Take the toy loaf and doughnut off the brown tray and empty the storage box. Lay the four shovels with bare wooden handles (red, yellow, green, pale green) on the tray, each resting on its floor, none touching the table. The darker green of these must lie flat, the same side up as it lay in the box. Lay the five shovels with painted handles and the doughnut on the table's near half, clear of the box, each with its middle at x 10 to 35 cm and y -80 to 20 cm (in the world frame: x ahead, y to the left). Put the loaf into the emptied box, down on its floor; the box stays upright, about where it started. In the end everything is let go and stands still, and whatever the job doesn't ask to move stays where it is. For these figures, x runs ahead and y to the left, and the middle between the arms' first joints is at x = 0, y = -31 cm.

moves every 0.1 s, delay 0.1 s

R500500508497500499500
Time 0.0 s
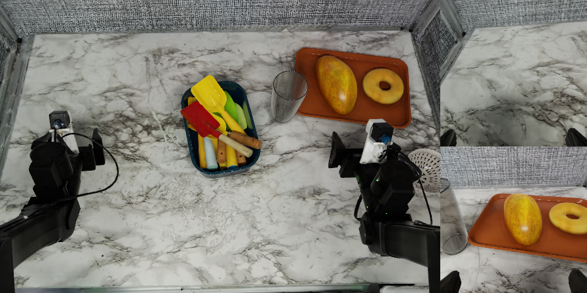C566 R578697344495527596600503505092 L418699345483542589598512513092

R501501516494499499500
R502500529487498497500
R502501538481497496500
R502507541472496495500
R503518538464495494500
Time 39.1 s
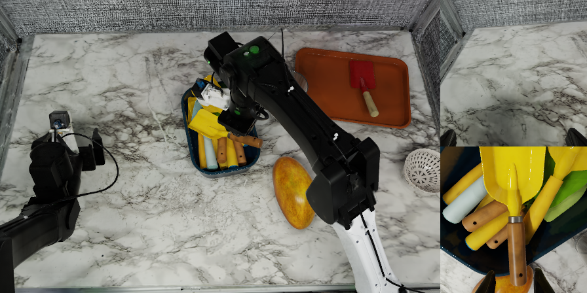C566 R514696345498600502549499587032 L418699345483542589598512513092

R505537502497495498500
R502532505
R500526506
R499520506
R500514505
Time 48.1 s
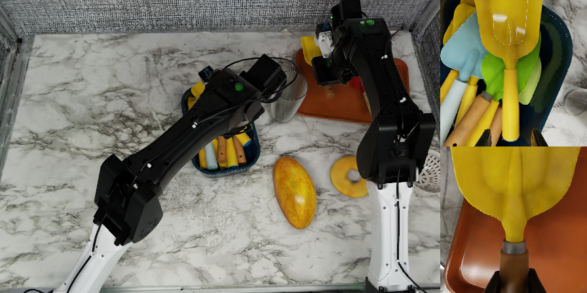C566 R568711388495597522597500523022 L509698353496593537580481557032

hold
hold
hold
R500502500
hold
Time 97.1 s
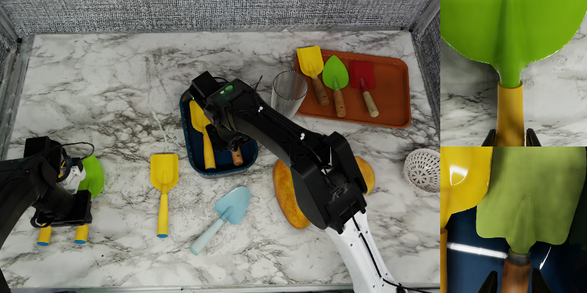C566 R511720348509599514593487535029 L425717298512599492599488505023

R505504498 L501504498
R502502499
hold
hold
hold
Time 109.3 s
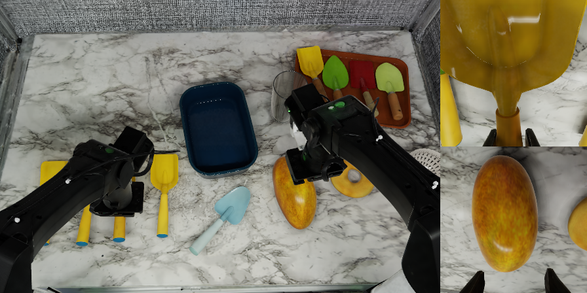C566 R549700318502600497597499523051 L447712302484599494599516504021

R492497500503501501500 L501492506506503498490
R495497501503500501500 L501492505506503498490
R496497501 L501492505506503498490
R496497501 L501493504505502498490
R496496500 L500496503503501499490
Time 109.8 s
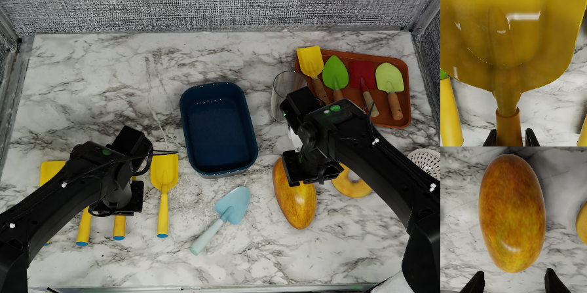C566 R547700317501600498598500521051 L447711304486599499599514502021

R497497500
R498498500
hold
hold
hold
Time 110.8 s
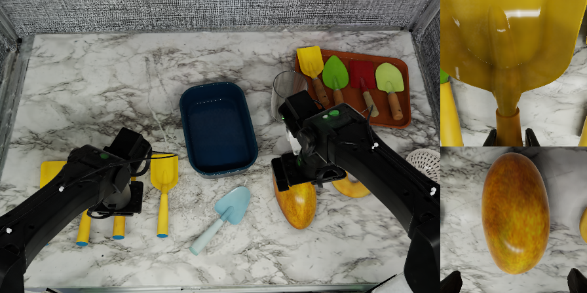C566 R547702316500600499598500522090 L447712304486599501599513501021

R500520505 L503520502498503499490
R500529505 L503519502
R500538505 L503517501
R500540505 L503515501
R500537506 L503514500
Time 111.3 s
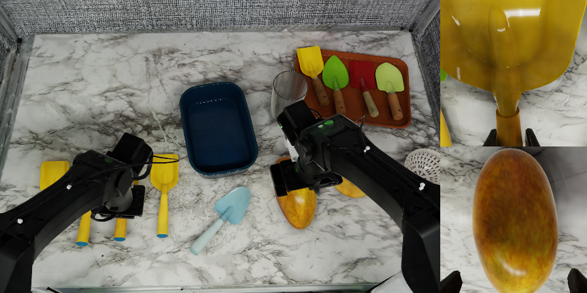C566 R547711316500600499598500522090 L446717304486599501599514498021

R499527508 L503513500
R499522508 L502511499
R499515506 L502509499
R500511504 L502507499
R501508503 L502506499
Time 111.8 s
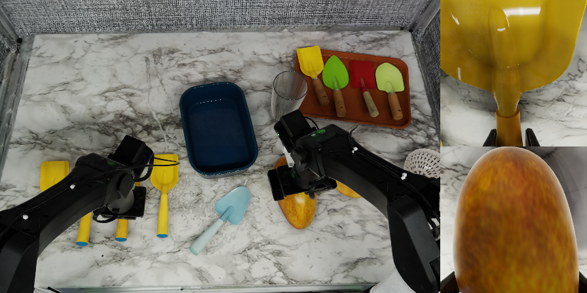C566 R546718317500600500598500522090 L447720304487599502599513498021

R502507501 L502505498
R502507500 L502505497
R502506499 L502505497
R501504500 L502504498
R501502500 L502503499
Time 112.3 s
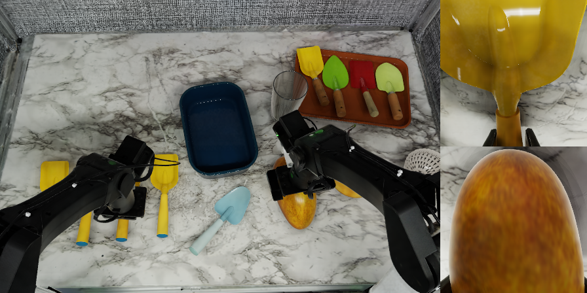C566 R546720317500600500597500523090 L447721304487599501599513498021

L502501499
hold
hold
hold
hold
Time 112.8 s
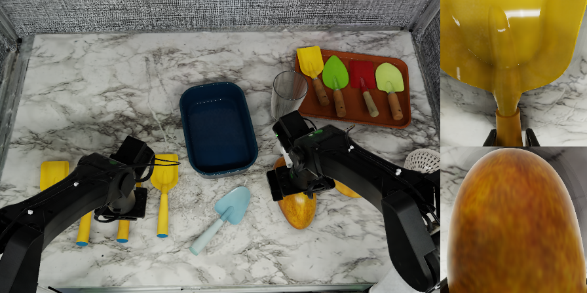C566 R546720317500600499597500523090 L447721304487599500599513498021

R500500500499500500469 L500499501501500500530
R500500500499500500469 L500499501501500500530
R500500500500500500482 L500499501501500500525
R500499502500500500483
R500498502501500500483
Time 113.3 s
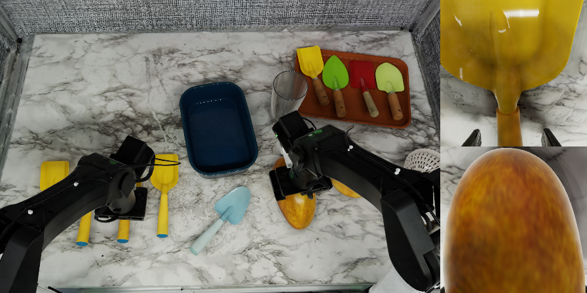C566 R546721317500600499597500523078 L447721304488599500599512498049

R500498502501500500483
R500498502
R499488502 L501489500
R499477502 L502479500
R499455502 L503461500
R499435501 L503445501
R491424502 L500443500
R485424501 L496448494
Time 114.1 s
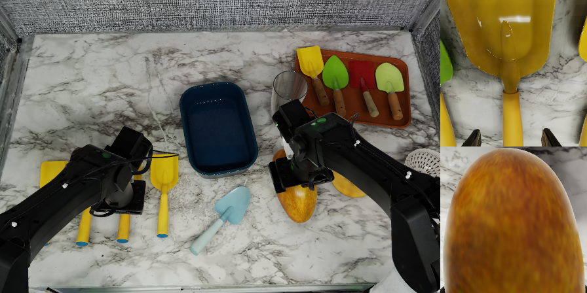C566 R545709320499600501597500523078 L448711306489599503599511498049

R469441506498501500490 L494464489495500502500
R455457509496501499490 L493474488494500502500
R446475520497502499490 L495484490496500502500
R444483530499503500490 L497489493497500501500
R445485540505505505490 L498492496
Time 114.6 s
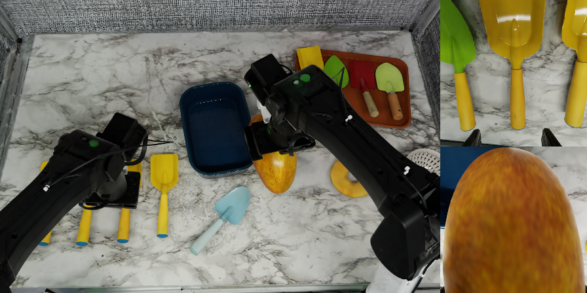C566 R527688331496600506597503525078 L448700305488599501599512498049

R445484546511505509490 L499492499
R449492544512504510490 L500492501
R449499543512503510490 L500492501
R458517535509502507490 L500494501
R467531527505502505490 L499497500
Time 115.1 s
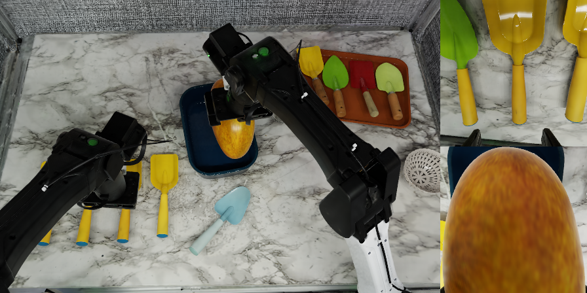C566 R507686349486597518597510523078 L447698304488599500599512498049

R480548514499502500490
R486559508494502496490
R491562503490501493490
R493558500488501492490
R494541498491500494490
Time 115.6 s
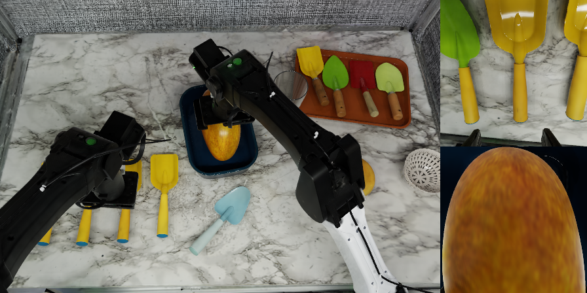C566 R502707354491599512598507521078 L447698304488599500599512498049

R496525495494500496490
R497515493496500497490
R496512495498500498490
R495509496
R495506496
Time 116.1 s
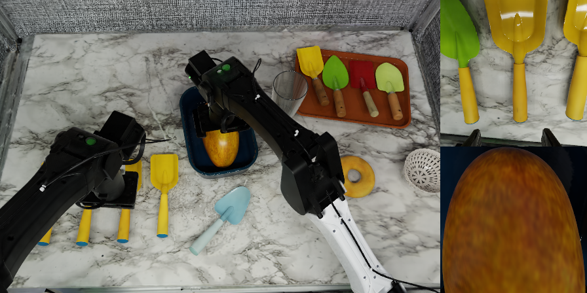C566 R502717354496600505598503521078 L447698304488599500599512498049

R495504497
R495504497
R495504497
R495503497
R497502499
hold
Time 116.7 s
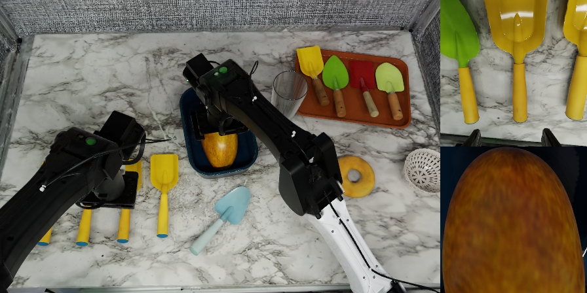C566 R501719353497600504598503521078 L447698304488599500599512498050

hold
hold
hold
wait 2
R500499501500500500514
R500499501500500500514
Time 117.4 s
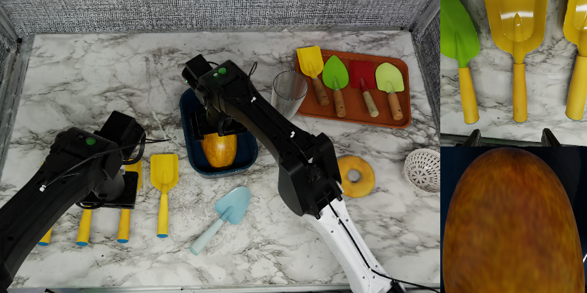C566 R501719353497600504598502521079 L447698304488599500599512498050

R500499501500500500511
R502500498
R502501498
R502500498
R502490498500500500500
R502480498502500501500
R501459499506500505500
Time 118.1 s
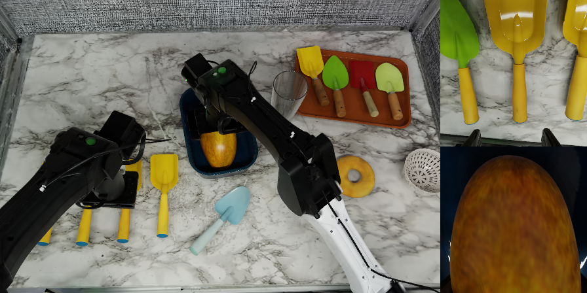C566 R500719353496600505598503521090 L447698304488599500599512498050

R500438500511500508500
R506423493511500508500
R509416488511500508500
R522429470504500503500
R535448453496500497500
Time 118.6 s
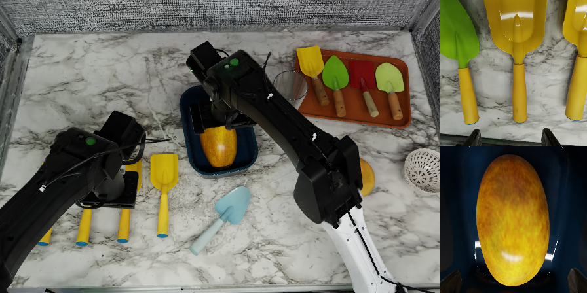C566 R503701350491599511598506521090 L447698304488599500599512498050

R542466443493500495500
R543474442493500495500
R537478450496500498500
R529477461
R520481473
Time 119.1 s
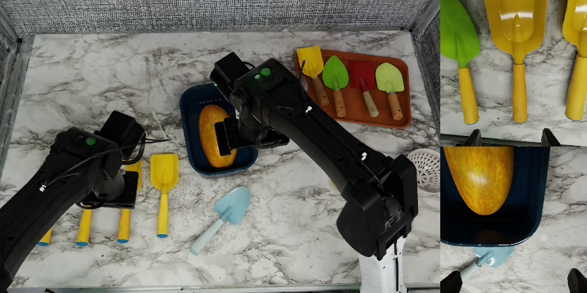C566 R519690330498600502598501521090 L447698304488599500599512498050

R514485480503500502500
R506489490503500502500
R503492495503500502500
R501492499503500502500
R501492498503500502500
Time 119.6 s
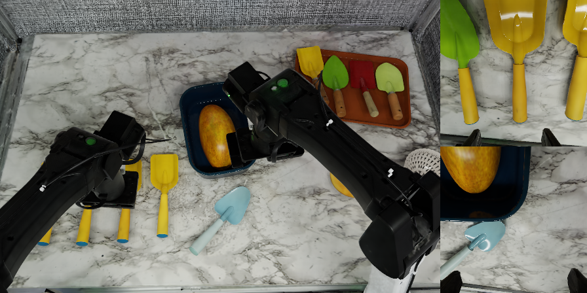C566 R523688324499600502598501521090 L447698304488599500599512498050

R501491498503500502500
R501491498502500502500
R500492498
R500494499
R500498499
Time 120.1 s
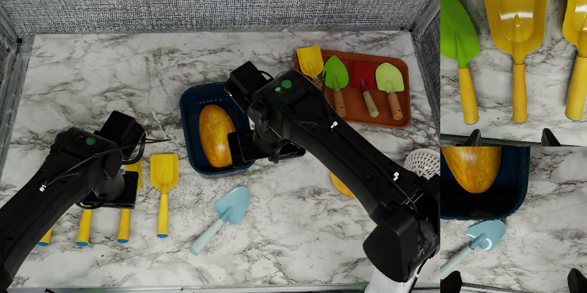C566 R523686324497600504598502521090 L447698304488599500599512498050

hold
hold
hold
hold
hold
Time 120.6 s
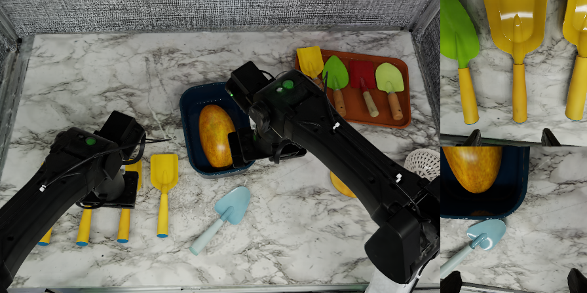C566 R524686324497600504598502521090 L447698304488599500599512498050

hold
hold
hold
hold
hold
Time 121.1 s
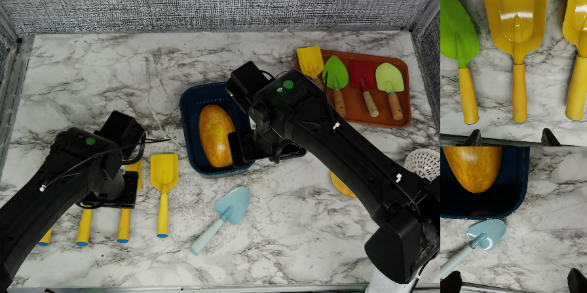C566 R524686324497600504598502521090 L447698304488599500599512498050

hold
hold
hold
hold
hold
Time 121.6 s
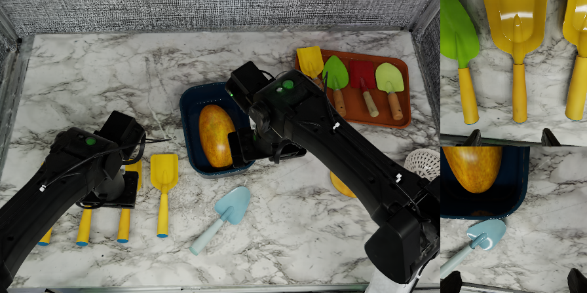C566 R524686324497600504598502521090 L447698304488599500599512498050

done
